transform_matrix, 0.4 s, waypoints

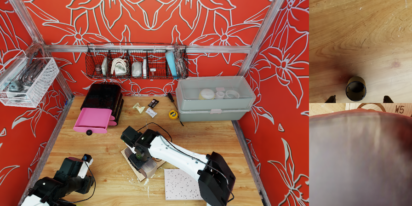R 221 7 132, 12 15 -98, 71 -70 -2, 65. L 147 260 67, 38 -9 -92, -25 -97 -1, 49. Camera -74 -65 877, 66 2 -75, 2 -100 -1
right matrix: 0.690 0.714 0.123 0.221 0.697 -0.700 0.154 0.007 0.196 -0.021 -0.980 0.132; gripper: 0.065
left matrix: 0.890 -0.250 0.382 0.147 -0.233 -0.968 -0.091 0.260 0.393 -0.008 -0.920 0.067; gripper: 0.049

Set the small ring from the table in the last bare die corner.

right matrix: 0.689 0.706 0.163 0.224 0.693 -0.708 0.138 0.007 0.213 0.017 -0.977 0.126; gripper: 0.024
left matrix: 0.880 -0.259 0.398 0.147 -0.236 -0.966 -0.106 0.264 0.412 -0.001 -0.911 0.059; gripper: 0.047
